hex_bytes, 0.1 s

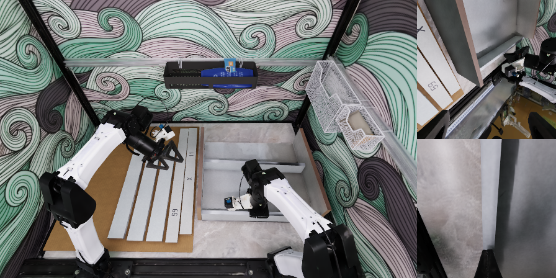R 164 794 313, 0 100 2, 3 -2 100, 0. L -133 630 422, 72 66 -19, 64 -75 -18, 92. Camera 895, -1 76 65, 100 1 0

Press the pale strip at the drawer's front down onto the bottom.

80080082F800800800FFF80080080080080080002F
